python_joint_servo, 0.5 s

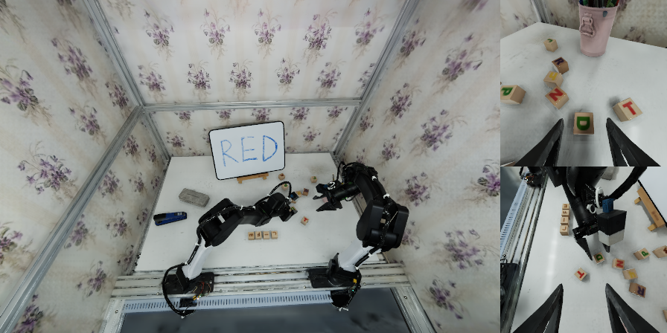R joints -17 98 78 -87 -42 -113, 266 -264 169, -1 71 -71, 100 1 0, 52. L joints -56 125 73 21 10 5, 310 -178 55, 36 -78 -51, -91 -42 1, 52. Camera -141 53 910, 66 -2 -76, -4 -100 0
right.servo_j([-0.305, 1.709, 1.362, -1.523, -0.725, -1.964])
right.gripper.move(0.052)
left.servo_j([-0.969, 2.182, 1.266, 0.375, 0.171, 0.083])
left.gripper.move(0.052)

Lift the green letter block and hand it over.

left.servo_j([-0.958, 2.237, 1.234, 0.454, 0.213, 0.111])
